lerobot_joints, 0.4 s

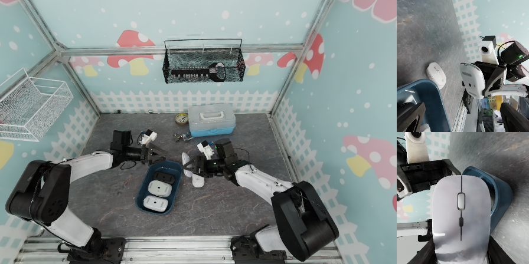R joints 24 85 42 2 -51 44, 270 -43 148, 11 90 -42, 13 -44 -89, 56. L joints -12 100 52 3 71 -31, 325 75 158, 4 -97 -23, -26 -23 94, 92. Camera -53 -78 797, 63 0 -78, 0 -100 0
{"right_j1.pos": 24.2, "right_j2.pos": 85.4, "right_j3.pos": 42.1, "right_j4.pos": 1.5, "right_j5.pos": -50.8, "right_j6.pos": 44.4, "right_grip.pos": 60, "left_j1.pos": -11.9, "left_j2.pos": 99.7, "left_j3.pos": 51.8, "left_j4.pos": 3.0, "left_j5.pos": 71.1, "left_j6.pos": -31.5, "left_grip.pos": 99}

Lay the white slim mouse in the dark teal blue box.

{"right_j1.pos": 26.3, "right_j2.pos": 100.5, "right_j3.pos": 36.0, "right_j4.pos": 57.8, "right_j5.pos": -51.3, "right_j6.pos": 82.8, "right_grip.pos": 16, "left_j1.pos": -13.0, "left_j2.pos": 106.3, "left_j3.pos": 39.9, "left_j4.pos": 62.2, "left_j5.pos": 64.7, "left_j6.pos": -84.3, "left_grip.pos": 100}
